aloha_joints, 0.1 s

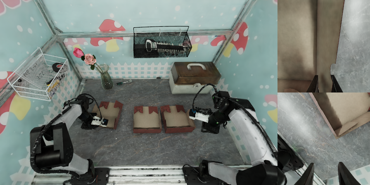R joints -7 73 67 -82 -5 -69, 203 -317 166, 4 9 -100, 87 -49 -1, 40. L joints 9 92 58 -57 6 106, 261 327 54, 0 -11 -99, -99 12 -1, 19. Camera -52 41 797, 62 0 -78, -1 -100 0
[0.152, 1.604, 1.012, -0.991, 0.103, 1.857, 0.20, -0.130, 1.275, 1.175, -1.436, -0.092, -1.206, 0.42]

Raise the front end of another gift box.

[0.142, 1.606, 1.031, -1.031, 0.091, 1.839, 0.20, -0.130, 1.275, 1.175, -1.436, -0.092, -1.206, 0.43]
